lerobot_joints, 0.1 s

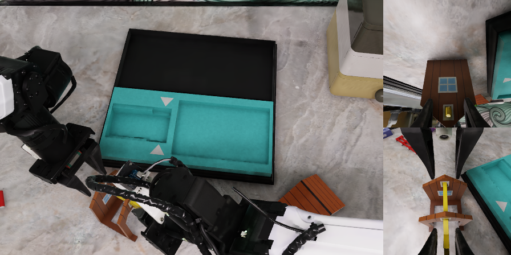R joints 64 92 44 8 3 3, 190 75 99, 38 67 -64, 87 -49 0, 21. L joints -14 98 65 -65 27 -74, 239 166 90, -22 -41 -88, 88 -48 1, 37. Camera -24 -11 731, 50 1 -87, 1 -100 -1
{"right_j1.pos": 63.9, "right_j2.pos": 92.3, "right_j3.pos": 44.2, "right_j4.pos": 7.9, "right_j5.pos": 2.8, "right_j6.pos": 2.8, "right_grip.pos": 23, "left_j1.pos": -13.9, "left_j2.pos": 98.1, "left_j3.pos": 65.0, "left_j4.pos": -64.6, "left_j5.pos": 26.9, "left_j6.pos": -73.7, "left_grip.pos": 40}

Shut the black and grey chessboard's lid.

{"right_j1.pos": 64.0, "right_j2.pos": 88.3, "right_j3.pos": 42.8, "right_j4.pos": 4.6, "right_j5.pos": 2.9, "right_j6.pos": 2.9, "right_grip.pos": 24, "left_j1.pos": -11.8, "left_j2.pos": 99.8, "left_j3.pos": 78.0, "left_j4.pos": -77.0, "left_j5.pos": 24.7, "left_j6.pos": -68.9, "left_grip.pos": 39}
